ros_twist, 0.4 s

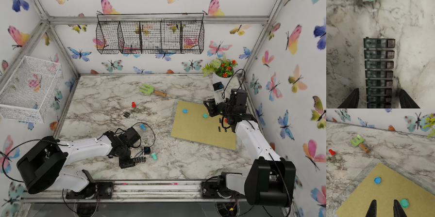R 360 -246 199, 74 43 -52, 43 -89 -13, 22. L 137 131 16, 2 -16 -99, -99 -16 0, 55. Camera -142 -29 878, 57 0 -82, 0 -100 0

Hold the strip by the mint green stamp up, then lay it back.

right_twist: {linear: {x: 0.000, y: 0.000, z: 0.000}, angular: {x: 0.00, y: 0.00, z: 0.00}}
right_gripper: {position: 0.022}
left_twist: {linear: {x: -0.003, y: 0.002, z: -0.004}, angular: {x: 0.02, y: 0.02, z: 0.00}}
left_gripper: {position: 0.020}
